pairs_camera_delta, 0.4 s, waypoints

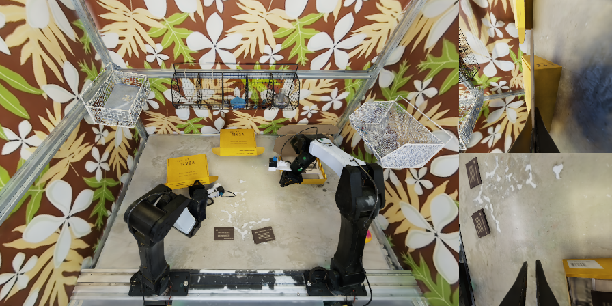R 239 136 813, -40 73 56, 15 -55 82, 10. L -151 139 849, -18 -55 82, 5 83 56, 2. Camera 802, 0 -63 -77

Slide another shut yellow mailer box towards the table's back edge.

R: position x=+57 y=-43 z=-2 rotation rx=+14.7 ry=+2.0 rz=-9.1 grip=+7 | L: position x=-34 y=-46 z=+33 rotation rx=+0.7 ry=-0.8 rz=-0.5 grip=-2
